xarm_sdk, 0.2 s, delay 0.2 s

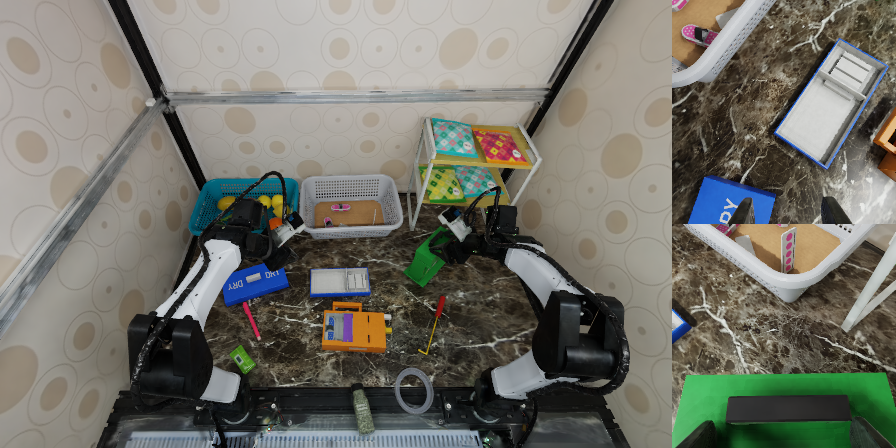R 398 -250 162, 55 52 -65, 71 -71 3, 76. L 341 186 189, 37 -51 -78, -81 -59 1, 37. Camera -122 65 875, 64 0 -77, 0 -100 0
right.set_servo_cartesian([397.7, -250.1, 161.7, 177.4, -49.5, 46.9])
right.set_gripper_position(686)
left.set_servo_cartesian([340.8, 185.7, 188.8, 179.5, -39.1, -53.7])
left.set_gripper_position(333)

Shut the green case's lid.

right.set_servo_cartesian([389.5, -252.2, 163.6, 179.7, -50.0, 45.4])
right.set_gripper_position(692)
left.set_servo_cartesian([340.8, 185.6, 188.9, 179.5, -39.1, -53.8])
left.set_gripper_position(336)
